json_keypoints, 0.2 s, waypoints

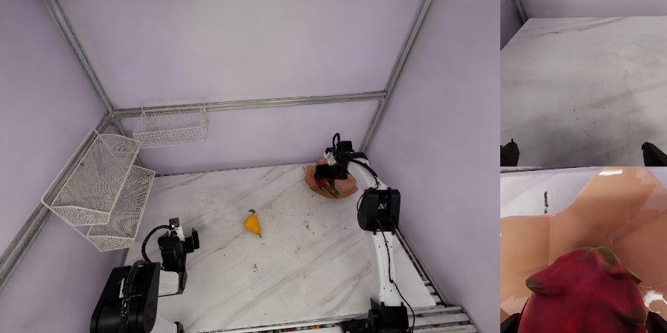R 605 -328 60, 46 19 -87, 6 -98 -18, 93. L 366 332 69, 90 15 -42, 12 -99 -8, 93. Camera -79 64 869, 70 -3 -72, -8 -100 -3
{"right": {"points": [549.4, -349.9, 164.0, 601.4, -272.4, 70.0, 608.7, -383.0, 50.2]}, "left": {"points": [257.8, 314.1, 119.1, 372.4, 275.9, 64.4, 358.7, 387.3, 73.7]}}

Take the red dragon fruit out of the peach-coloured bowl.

{"right": {"points": [550.2, -343.9, 159.8, 603.2, -268.8, 64.3, 609.8, -379.9, 47.0]}}
